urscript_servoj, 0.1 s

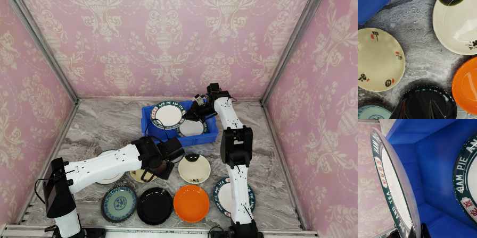R joints 7 142 132 -64 -55 21, 504 -100 136, 5 84 -55, -7 -54 -84, 6. L joints -58 107 94 -68 -11 -33, 225 -9 138, 25 -4 -97, -41 -91 -7, 29. Camera -107 -91 886, 62 2 -78, 2 -100 -1
servoj([0.1258, 2.4713, 2.3104, -1.1205, -0.9641, 0.3620]) # right
rq_move(239) # right
servoj([-1.0208, 1.8600, 1.6338, -1.1871, -0.1986, -0.5793]) # left
rq_move(176) # left

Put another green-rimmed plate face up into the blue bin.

servoj([0.1516, 2.4046, 2.1613, -1.0431, -0.9227, 0.4288]) # right
rq_move(255) # right
servoj([-1.1069, 1.8736, 1.6300, -1.2544, -0.2723, -0.5698]) # left
rq_move(174) # left
